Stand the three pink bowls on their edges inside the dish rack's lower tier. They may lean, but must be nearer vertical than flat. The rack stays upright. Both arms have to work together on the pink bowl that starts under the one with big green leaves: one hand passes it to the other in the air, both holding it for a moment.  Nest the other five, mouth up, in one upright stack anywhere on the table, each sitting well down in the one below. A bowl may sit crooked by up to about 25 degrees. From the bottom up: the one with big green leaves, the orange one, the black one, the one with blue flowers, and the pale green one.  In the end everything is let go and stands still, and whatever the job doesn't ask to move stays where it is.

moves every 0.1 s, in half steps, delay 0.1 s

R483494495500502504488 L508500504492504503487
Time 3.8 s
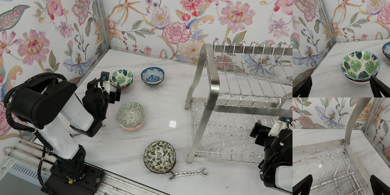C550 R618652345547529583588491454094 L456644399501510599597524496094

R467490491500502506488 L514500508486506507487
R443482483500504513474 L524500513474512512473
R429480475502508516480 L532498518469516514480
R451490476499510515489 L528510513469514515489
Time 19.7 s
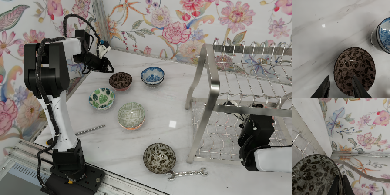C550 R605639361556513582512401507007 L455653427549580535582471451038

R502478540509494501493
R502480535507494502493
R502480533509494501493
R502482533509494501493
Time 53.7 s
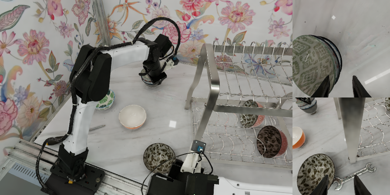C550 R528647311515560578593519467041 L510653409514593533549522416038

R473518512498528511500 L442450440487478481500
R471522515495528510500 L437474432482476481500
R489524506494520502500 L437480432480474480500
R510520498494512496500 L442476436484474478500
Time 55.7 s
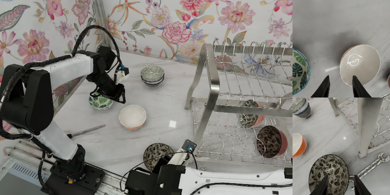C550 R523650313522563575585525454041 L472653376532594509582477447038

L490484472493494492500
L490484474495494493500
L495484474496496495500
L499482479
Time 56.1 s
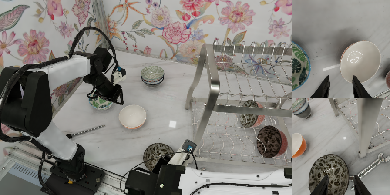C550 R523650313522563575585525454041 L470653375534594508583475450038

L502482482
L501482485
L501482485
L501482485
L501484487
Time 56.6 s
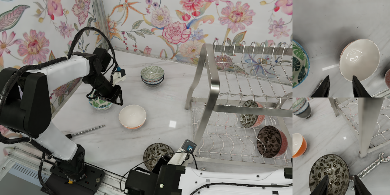C550 R522650313521563575585526454041 L470652373534594507582474450038

L501488491
L500496496
hold
hold
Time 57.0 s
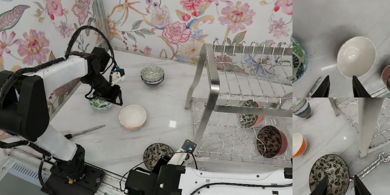C550 R522650313521563575585526454041 L470651372535593507582473450038

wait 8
R507522506504504499500 L507520506504500499500
R511544513508506499500 L512542508
R511568519513510500500 L517566506506500498500
R508574527518510502500 L521580505
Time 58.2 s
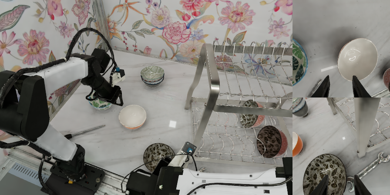C550 R525657313525562574585523452041 L470655373536593509583473451038

R496548525517508506500 L520564508
R487532524516506509500 L519552510
R479520523515504512500 L517542511
R482514520512502508500 L513538506
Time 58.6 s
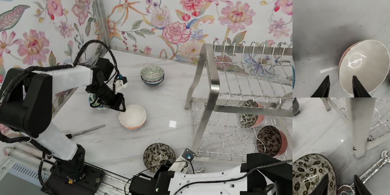C550 R525666315527560576583526450041 L473663373537592510582473450038

R488510515510500505500 L508534499
R495500510507500502460 L506522498501500502462
R500496506506500500460 L504514499501502502462
R504496505503500497480 L503512497499502503484
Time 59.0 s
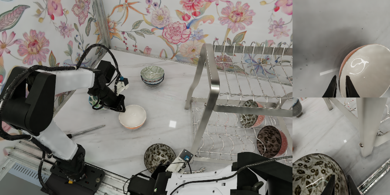C550 R523667317525557578581531451012 L473665374537592511583473451003

R505498502500500496488 L502510495
R504500500500500496488 L502510495
R504500500500500496488 L502512495
R504482500 L502494495
R506464500 L502476495
R504436500 L501446497
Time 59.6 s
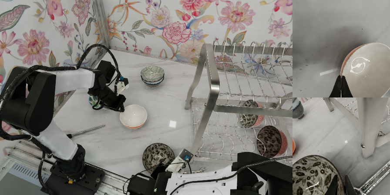C550 R524667317526557578582530450012 L473664373536593509583473451003

R504408500 L502416499
R495414504 L505424502
R491432505504500505490 L504446500506502498498
R495458504 L502476493
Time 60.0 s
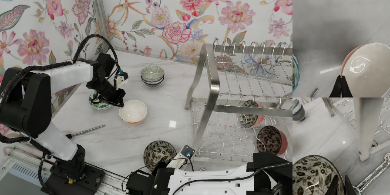C550 R524659316527558577582528450011 L473656374536592511583473451003

R497472503 L501488491
R492472507504500505490 L504488499
R488472509505500507490 L505486502
R488472507505500507490 L506486504
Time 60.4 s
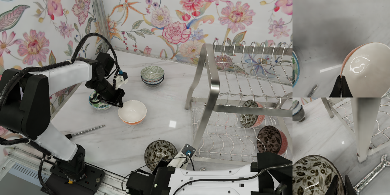C550 R525658316528558577582526450011 L473656373536593509583473451003

R491478505505498507490 L504486505
R497486503 L505488507
R499494503 L502492506
L501496504
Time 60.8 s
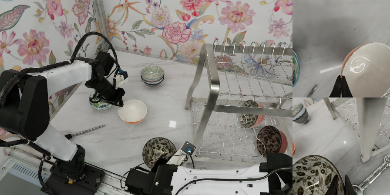C550 R523655317526558577582529451011 L473655373536593510583473451003

hold
hold
hold
R503504501
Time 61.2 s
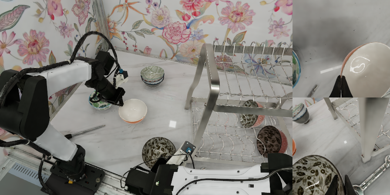C550 R523655317526558578582530451011 L473654373536593510583473450003

R504502500
R504502500
R504502500
hold
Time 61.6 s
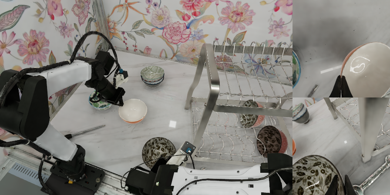C550 R523655317526558578582530451011 L474654373536593510582473450003

hold
hold
hold
hold
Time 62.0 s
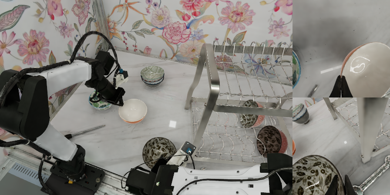C550 R523655317526557578582530451011 L474654373536593510582473450003

R504494492498492494490 L483486511501492502498
R507488485494484489490 L465472521501482502498
R512482474493476486490 L446458533503474503498
R511474472491470486490 L431452538503468503498
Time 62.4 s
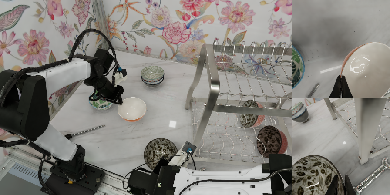C550 R526655316526557578585524454011 L471651376536592513585474454003

R505476468488468485490 L429456533501468504498
R505482468486468484490 L427462529499470503498
R507490468483466483490 L427466527495470504498
R510496464480466482490 L429470526494470502498
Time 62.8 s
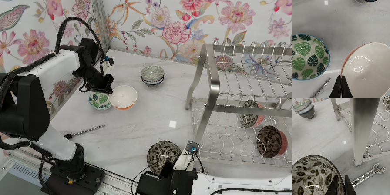C550 R528650313519557580593516467011 L460643383533592521591475467003

R512498464479466482490 L426478529494472502498
R510498464478464480490 L422490531491472499498
R510500464478466480490 L423500528489476500498
R517502464477464477490 L425520528489478498498
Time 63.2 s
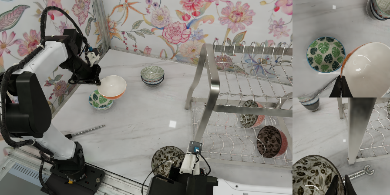C550 R532648309512560579598506480011 L447637389529592527595476482003

R520500463476462475490 L429536526490478497498
R520504467477466479490 L444542521490482497498
R524500468478464476490 L461562516493488498498
R531500469477462472490 L476580511496490500498
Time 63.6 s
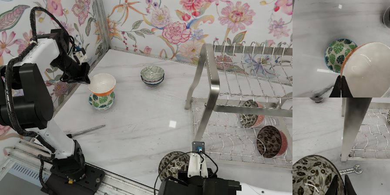C550 R537646306508563577600494495011 L437640393526593528597476493003

R526502473478468476490 L484580504496492500498
R536496476479468472490 L485590499493492498498
R546492479479466467490 L482590504496492500498
R561486482481464460490 L483584506496492500498
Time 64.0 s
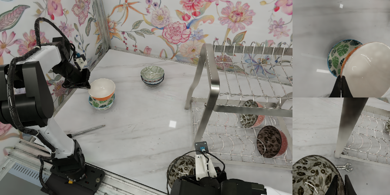C550 R543643304506566575598481509011 L436650393525593528597476494003

R571482485482464458490 L488576502496492500498
R573484490483466453490 L491556503498494501498
R574486492484470451490 L492542501498494501498
R570484498488474449490 L491534499496494500498
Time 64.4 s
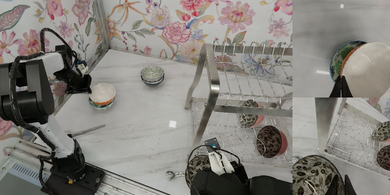C550 R556637305511567574590462520011 L436656393525593529597476494003

R565480504491476452490 L492532496494494500498
R562474513495482453490 L493532492491494499536
R559468521502486454490 L494532489491494499536
R555466529506490453490 L493532488489494500524
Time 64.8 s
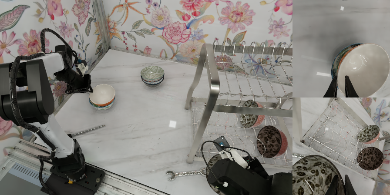C550 R568634306523564574578443525011 L435656395525592530597476494037

R553466534508492452490 L494532485489494500500
R548466538509496454490 L493512481489496498500
R543464542509498456490 L491484480491496499500
R535464543511500460490 L510454492493496498500
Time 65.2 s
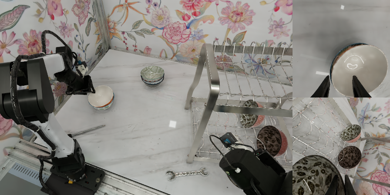C550 R579630311539554575561424523011 L434658393525593528597475497038

R533466543512500464490 L532430507495496498500
R516472537510498475490 L534434511
R509472535510496481490 L554458514496496495506
R504472535509496484490 L567482514492494495506
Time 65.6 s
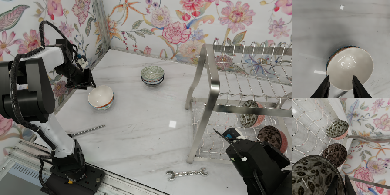C550 R586627314551544574546413519011 L438650396526592528596473499041

R505476537510496486490 L576490521491494493500
R505476537510496486490 L581492534493492492500
R501476538512494485490 L578494537493488492500
R497476539512492487490 L574492539495488493500
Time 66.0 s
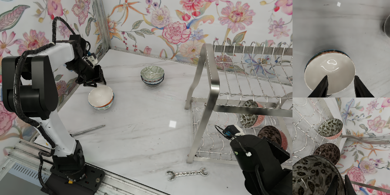C550 R589626318556537574536409519011 L451650399530593523595469502044

R496476540513490489490 L577488542497488492500
R492474543514490491490 L578488544497488492500
R490472542514488493490 L576490544498488494500
R487474545514486493490 L579490546497488492500
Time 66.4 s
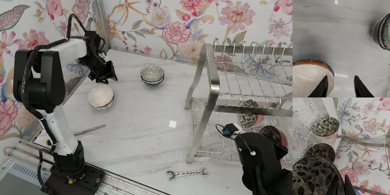C550 R591626321559531574527405518011 L464649405533592522593465506044

R485478546512484493490 L580492543497488492500
R481480547513482495490 L578490544498490494500
R479486553512480498490 L580492543497490492500
R478490555512478498490 L582492542497490492500
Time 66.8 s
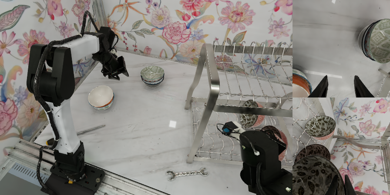C550 R593626324561526575519404518011 L476649412536591522592461510044

R476490556513476500490 L578494539495490493500
R479502563511474500490 L554494525497492497500
R480504567509474501490 L529496510497494499500
R478508568507476502490 L508496499
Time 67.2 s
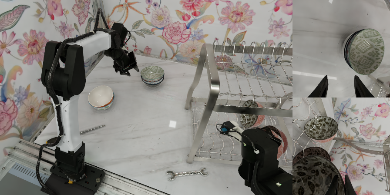C550 R595632329561526575513404523011 L486649417538590522590458514044

R475500565508476504490 L504496500
R475492558511478507490 L504496500
R479484553514482508490 L504496500
R479482548514484508490 L503496501
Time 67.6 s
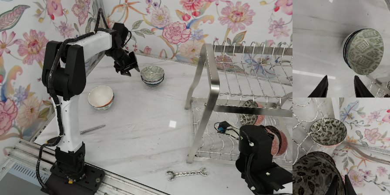C550 R596637334560530574510405530011 L486648416538590522590458516044

R479482546514484508490
R478478544514484508490
R478476544515484507490
R478474544515484507490
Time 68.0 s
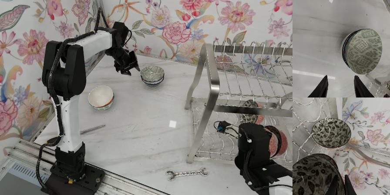C550 R597640336561531573509406533011 L486648416538590522590459515044

R478470544516484509490
R477468541516484509490
R473464538519484510490
R471460538519484510490
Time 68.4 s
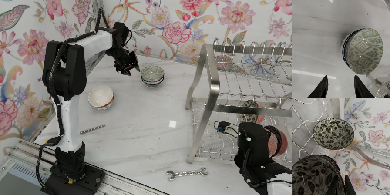C550 R597641337561532573509406534011 L486648416538590521590459515044

R473460538519486510490
R473460536519486510490
R476464532518486508490
R481474524515490507490
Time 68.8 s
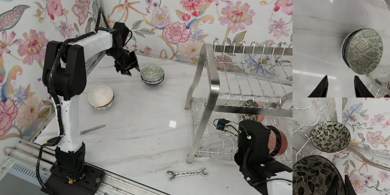C550 R596638340558530576510405530011 L486648416538590521590459515044

R488486513508492505490
R494492507
R499496503
hold
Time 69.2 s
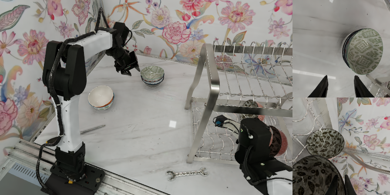C550 R594637342554529579511405527011 L486648416538590521590459515044

hold
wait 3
R497506499504508492490 L509516514
R496514500504516488490 L519534527
R497528499505520483490 L531554538
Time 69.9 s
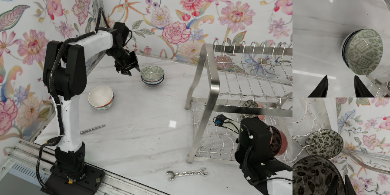C550 R593637343556527579510404525011 L487650418538590521590459515044

R500538494503522484490 L534566541
R507534489504518488490 L531560533
R509532484504514492490 L526548529
R506528483502510495490 L522536524506498498500
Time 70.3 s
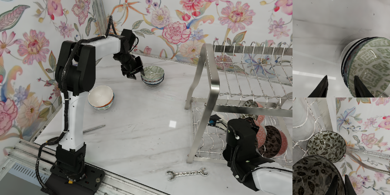C550 R591641344561522576506403523011 L492661422537591519590460516044

R500530483499508496490 L519532523506498498500
R494532483496506495490 L514526516
R494536483494506496490 L509522512
R498532482494506496490 L503510508502500499460
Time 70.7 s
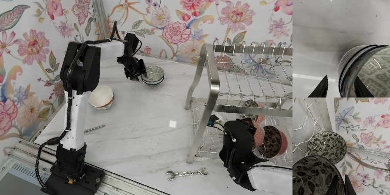C550 R590642345562520576505402521011 L495666424538590521590459515033

R502530482493504498490 L500502506502500499460
R506524481495504498490 L497502503503500501478
R506524483495504498490 L499500503500500500487
R506524483495504498531 L499500503500500500487
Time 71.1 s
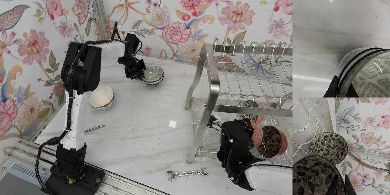C550 R589642345562520576505402521011 L495666425537590521590459515015

R506524483495504498531 L499500503502500499486
R505524485493504498524 L499484503
R502526489491502499500 L498464501
R491516482491500499500 L498436501
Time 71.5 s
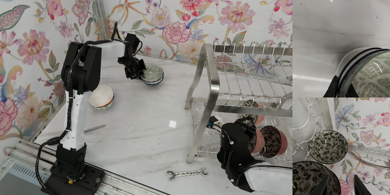C550 R590643343564519574506402520041 L494666424536591521590460516015

R484506474493500498500 L501406502
R480486463 L507410508506502493490
R484464457499502498500 L514420516511502490490
R506444457506506498500 L516438515512502487490
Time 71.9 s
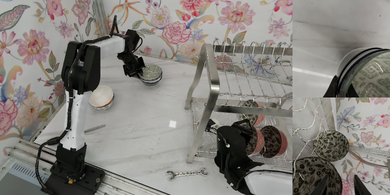C550 R586639339563518576506402518041 L493661423532593517592465518015

R520442463505508496500 L515448512510502488490
R529448470504510494500 L516446515512502487490
R522468479498506494500 L518446519514502486490
R516474486495504491500 L518446519514502486490
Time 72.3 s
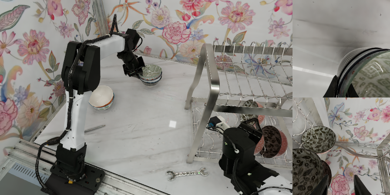C550 R588631335565513575508401511041 L492661423531594516592466519015

R510474488495502491500 L517450517512502487490
R508470488495502491500 L516456513511504490490
R509468490497502492500 L512462508509502490490
R508470493498502494500 L508470505508502493490
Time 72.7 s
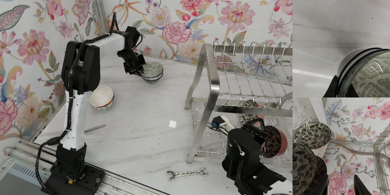C550 R589628332566512574506401511041 L494658424535592519591462517015

R505470496498502494500 L505476502505502496490
R504468499 L503488501
R504466499
R501466497 L497506499
